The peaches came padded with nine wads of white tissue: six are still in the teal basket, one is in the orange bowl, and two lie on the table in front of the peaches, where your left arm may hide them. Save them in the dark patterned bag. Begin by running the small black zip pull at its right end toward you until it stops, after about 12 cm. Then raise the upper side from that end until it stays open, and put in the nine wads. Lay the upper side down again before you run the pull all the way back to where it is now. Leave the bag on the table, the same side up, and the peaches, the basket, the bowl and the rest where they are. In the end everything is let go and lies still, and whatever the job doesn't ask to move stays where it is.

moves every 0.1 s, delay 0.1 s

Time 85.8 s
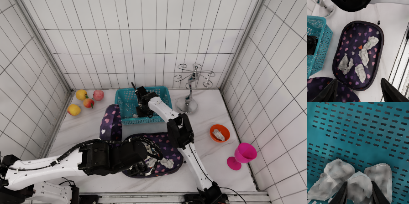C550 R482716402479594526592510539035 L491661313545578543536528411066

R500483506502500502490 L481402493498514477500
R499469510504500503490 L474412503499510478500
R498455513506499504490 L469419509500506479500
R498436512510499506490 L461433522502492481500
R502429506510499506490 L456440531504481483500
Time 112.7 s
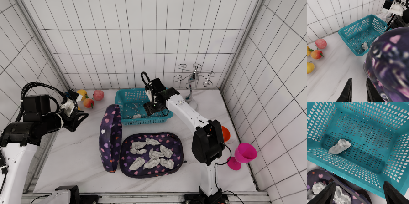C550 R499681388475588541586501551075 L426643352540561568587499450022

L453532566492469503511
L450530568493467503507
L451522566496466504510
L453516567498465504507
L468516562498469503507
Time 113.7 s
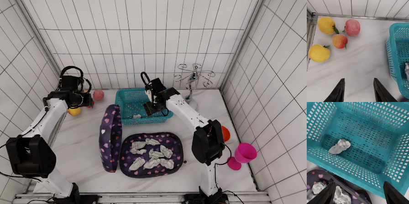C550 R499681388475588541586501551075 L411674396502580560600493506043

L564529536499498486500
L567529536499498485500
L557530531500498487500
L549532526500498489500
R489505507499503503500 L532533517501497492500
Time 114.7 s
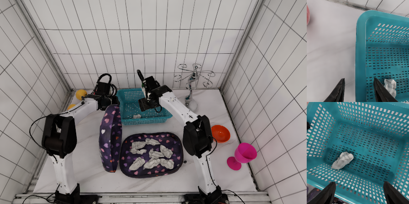C550 R489687398473587542591509541075 L441699411518580557596473507043

R458523517491517514505 L504509501500499500460
R466527511490515511505 L503510499499500500460
R481544498486511503500 L503511498499500500476
R489557491484507497500 L502511498498500501485
R496565485483504493500 L502511497498500501485
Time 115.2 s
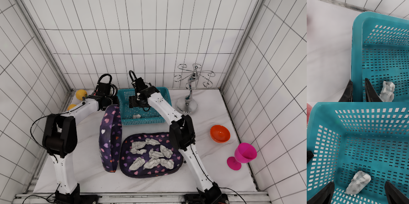C550 R474697407468586540594524523079 L442699412519579559596472507016

R500566481483502492500 L502511497498500501485
R501553482487501493500 L502511497
R500540485490500495500 L501510496497500501490
R498523489494500498500 L500510495497500501490
R497516491496500499500 L500510495496500501490
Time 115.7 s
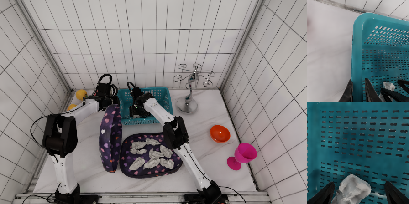C550 R474718403476593528597519518079 L443699412519578560596471507016

R497510492 L500510495496500501490
R498509492 L500510495496500501490
R498510492 L500510495496500501490
R498510492 L500509495496500501490
R498509492 L500510495496500501490
R498509492 L500509495496500501490
R498509492 L500510495496500501490
R499508493 L500509495496500501490
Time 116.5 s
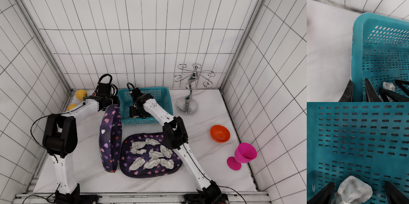C550 R474720403476593527597519518079 L443699412519578560596471507016

R499508493 L500509495496500501490
R499508493 L500510495496500501490
R499508493 L500509495496500501490
R499507493 L500510495496500501490
R499508493497500499500 L500510495496500501490
R499508493497499499500 L500509495496500501490
R499507493497499499500 L500509495496500501490
R499507493497499500500 L500510495496500501490
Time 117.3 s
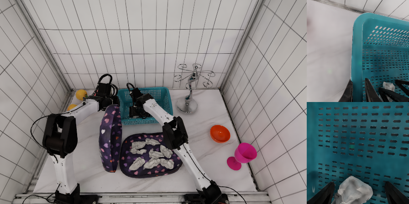C550 R474720403477593528597519517079 L443699412519578560596471507016

R499507493497499500500 L500509495496500501490
R499503494 L500509495496500501490
R499498495498499500500 L500509495496500501490
R499498495498499500460 L500509495496500501490
R499498495498499500460 L500509495496500501490
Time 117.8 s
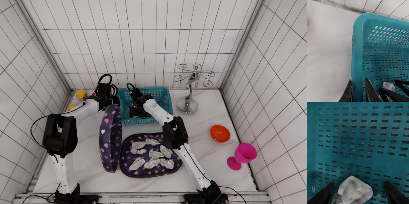C550 R474720403477593528597519517071 L443699412519578560596471507016

R500498497499500500460 L500509495496500501490
R501498497499499500460 L500509495497500501490
R501498497499499500460 L500509495497500501490
R501498497499499500460 L500509495496500501490
R501492499501499501490 L500509495496500501490
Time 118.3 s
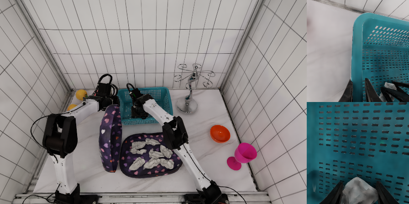C550 R474720403476593527597520517052 L443699412519578560596471507016

R500488501 L500509495496500501490
R500479505503499502490 L500509495496500501490
R500471508504499503490 L500509495496500501490
R499449510508499506490 L499509495496500501490
R500431511513500508490 L499509495496500501490
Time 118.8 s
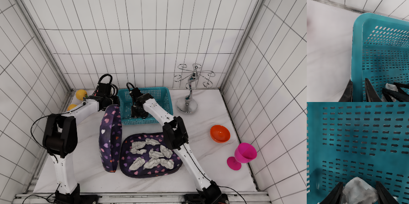C550 R473718402475593527596521517052 L443699412519578560596471507016

R501410513517500510490 L498508497496500501490
R500387514521500513490 L497507499496500501490
R499382516523500515490 L496505502496500501490
R501391515523501514490 L494503504496500501490
R506415509520500510490 L493502503496500501490
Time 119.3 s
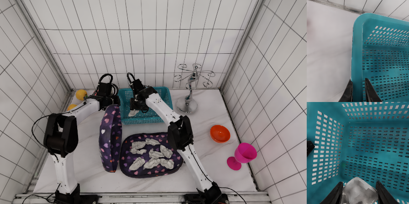C550 R472695402466587536594528521050 L443699413519578560596471507016

R510435505517500507460 L491502501496500501490
R520454490512495500460 L491502498496500501490
R527462481509491495460 L492502497496500501490
R537466467508487490490 L492502496496500501530
R544467459507484488490 L492502497497500501530
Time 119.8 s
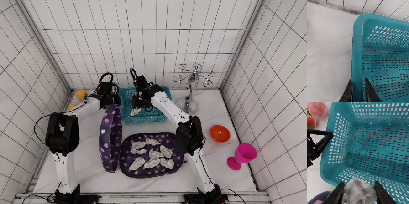C550 R478684394465586537592526528048 L444699415519578560596472507018

R551470450505482485490 L492501497497500501524
R552473448505481484490 L496485504503501499500
R552483448504481483490 L497475509507500499500
R553493449503481481490 L498474511508500498500
R546505457505473484490 L498464510508500498500
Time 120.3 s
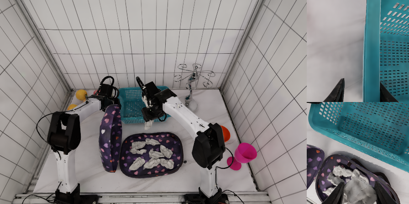C550 R496680370474594524587511548047 L442707411517584551596475509044

R540514464506464487490 L496454510508500498500
R534525471508456491490 L491440508507500499500
R529531478509451494490 L488435503505500499500
R520538490510458498490 L473440488504499503500
R510541500511466501490 L458449474503498507500
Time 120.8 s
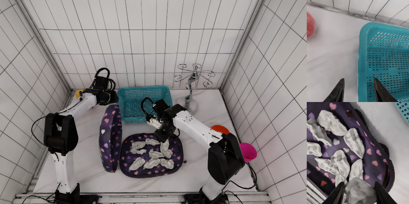C550 R512695348484598508557503582047 L438690415517580558596473508044

R499540511509478502490 L443456462503497511500
R493536519507487502490 L436462458503497513500
R491524524505494501490 L434467457503497515500
R494518521502497500490 L435470458504497516500
R497506516503499500540 L444471457504497516500
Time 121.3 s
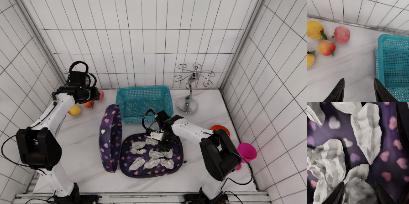C550 R514713345486599501536504593047 L415670402505576565598483512044

R497497516505499502540 L453472456504497516500
R496492517506500503540 L476472453505507512496
R497491517506500503508 L493475449505516509500
R497491516506500503500 L518478443505525505491
R497491516506500503500 L538480441505532502493
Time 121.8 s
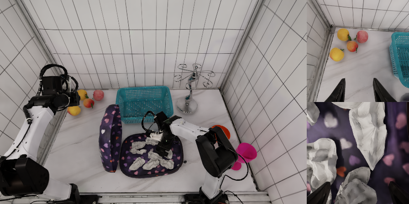C550 R514716346487599500535505593092 L400655384496569572600498508040

R497476514505500502500 L554482439504536500490
R498462510504501502500 L559484437504537498493
R498441504 L563487436503538498490
R501428494 L564489434502539498493
R499424488503499511483 L554493446501533498494
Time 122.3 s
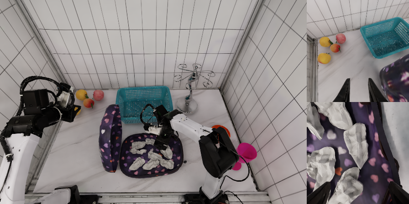C550 R510704352483598506535501594092 L417643359524561575595501468025

R497429483505497522483 L542498458499526498500
R495439478506495532472 L526504477498516498500
R490445482508494538481 L515506489497509498500
R482449485510492541471 L509505496498505498500
R476447490512491544481 L507505498498504498500
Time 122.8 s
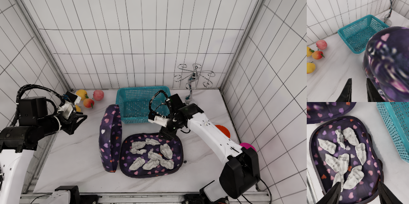C550 R509678348453587515533502594053 L428640347542560568585501447021

R474444493513491544474 L506504499498503499500
R474443495514491544484 L506504499498503499500
R478452496512493536486 L505504500498502499500
R483461496509494528494 L503503500
R489472499506496518500 L502503501
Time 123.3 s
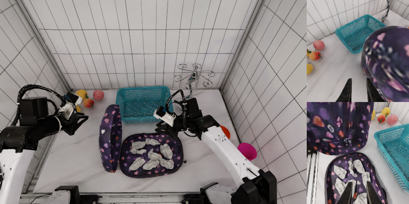C550 R503662346418553520525503597020 L430640346544560567583500445021

R494482499504498511500 L501503501
R497489499502499506500 L500502501
R499494498501500504500 L500502500
R500495498501500503500
R500496498501501503500
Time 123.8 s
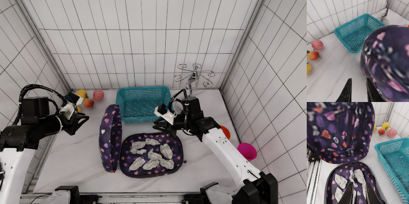C550 R500657346412544519522502598018 L430641346545560566583499444021

R500497499
R501498499
hold
hold
hold
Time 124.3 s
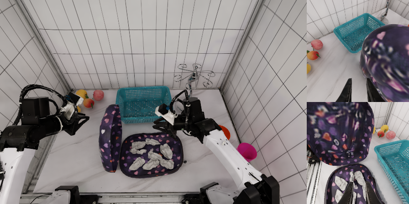C550 R500656346411541520523501597018 L430642346545561566583499444021

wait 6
L506507498501503500500
L513514494501507500500
L524523489501511500500
L531526488502515500500
L540517490502515501500
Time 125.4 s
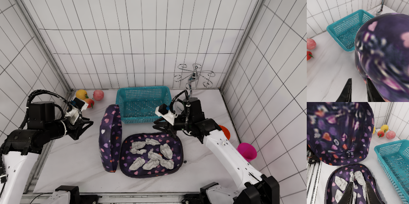C550 R501656346411541520523501597018 L435648343550562561578498438021

L543507494502514501500
L546498498502512502500
L545498501500510502500
L545499502499507503500
L545498504500505503500
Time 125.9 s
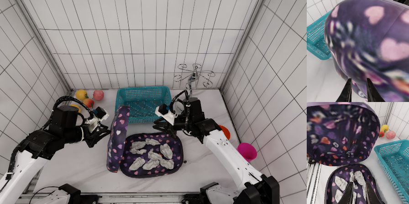C550 R501656346411541520523501597018 L455653337562564546561498421021

R508509500 L544498504501503503500
R516517499499501499500 L543498505501502503500
R527529497499502498500 L544500506501500502500
R533535494500502497500 L545503507501500502500
R534540492500501496500 L542506506501499502500
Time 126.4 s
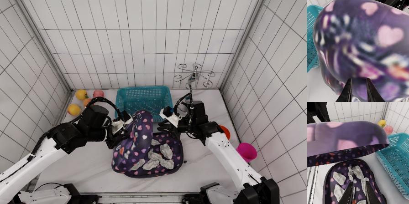C550 R507663346413544523527503596018 L474659334561571535552498414021

R532542491500500494500 L540505507502499501500
R528545490499499492500 L515488514503494500500
R527547490498500491500 L492471521504490498500
R524547490498500491500 L465451527505486496500
R522548491498500491500 L445446528504483497500
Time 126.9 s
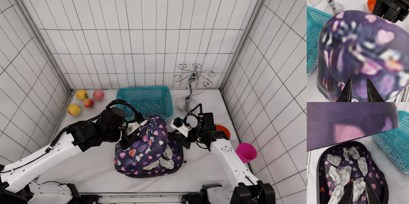C550 R521681344419552527533503594018 L483659336559572535553498415021

R519548493498500491500 L429456521503483497500
R518549495498501490500 L422468512504484498500
R521542498499501491500 L419485504503486498500
R525535500500501492500 L421495501503488498500
R533521503501500494500 L439504499501493499500
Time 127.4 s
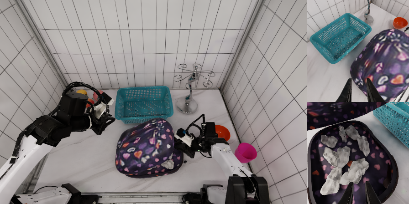C550 R529698340425560527537504593018 L453643346550564558576500434021

R537511501501499496500 L460506498501498500500
R532502492500494495500 L485505496500503500500
R523492485500488495500 L498504495499505500500
R512486473498481492500 L502502496500505501500
R508486462495477489500 L502501497500504501500
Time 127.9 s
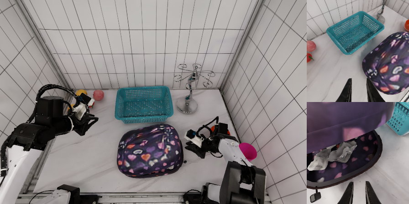C550 R544701341430565529537498593018 L439644347547563562581499441021

R507485450492473485506 L501501497500503501500
R509484442491471482506 L500501498
R508484445491474484506
R507486451491477487500
R504492464491484492500
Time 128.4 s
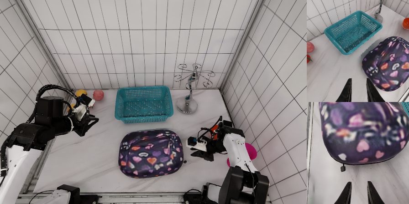C550 R547695329439578510509494599025 L439644346548563561579499439021

R501495474491490495500
R500496483493494498500
R499495488495496499500
R499495490495497500500
R498495491496497500500
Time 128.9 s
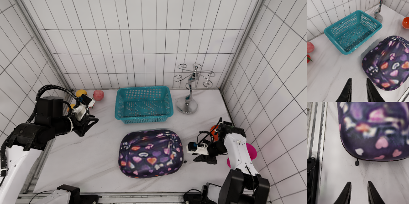C550 R549694324443582502500498600025 L439645346548563561579499438021

R498496493496498500500
R498497494497499500500
R498499496
R499500498
hold
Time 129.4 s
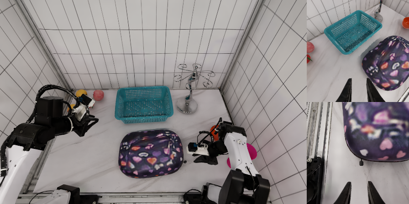C550 R549693322443582498498501600025 L439645346548563561579499438021

hold
hold
R497508502
R493517503
R489530505500499500500
R486541506
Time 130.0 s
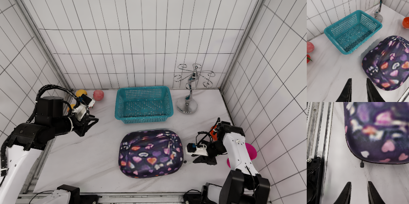C550 R547695321443582496496501600025 L439645346548563561579499438021

R485536508
R484528510502503501500
R487516511503504501500
R489511510502504502500
R492507507502504502500
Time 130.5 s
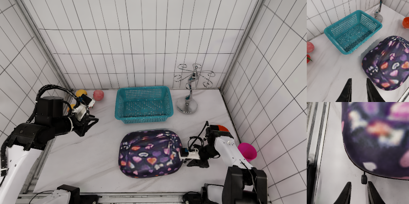C550 R542705321445583494493503600026 L439645346548563561579499438021

R494506505501504503500
R496504503500504503500
R496503502500503503500
R496503501500502503500
R496503501500502503500
